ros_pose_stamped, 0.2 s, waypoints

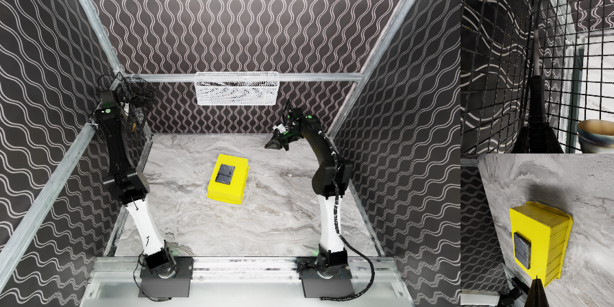R 487 -117 189, 10 73 -68, -12 -67 -73, 0. L 509 551 296, 52 45 -73, 14 -88 -45, 16. Camera -122 57 889, 63 0 -78, 0 -100 0
right_pose: {position: {x: 0.4874, y: -0.1174, z: 0.1889}, orientation: {x: -0.914, y: 0.074, z: -0.022, w: 0.399}}
right_gripper: {position: 0.0000}
left_pose: {position: {x: 0.5085, y: 0.5515, z: 0.2961}, orientation: {x: -0.930, y: -0.003, z: -0.279, w: 0.241}}
left_gripper: {position: 0.0161}

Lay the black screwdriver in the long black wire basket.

right_pose: {position: {x: 0.4873, y: -0.1173, z: 0.1891}, orientation: {x: -0.914, y: 0.074, z: -0.023, w: 0.399}}
right_gripper: {position: 0.0002}
left_pose: {position: {x: 0.5126, y: 0.5522, z: 0.2949}, orientation: {x: -0.928, y: 0.000, z: -0.286, w: 0.239}}
left_gripper: {position: 0.0000}
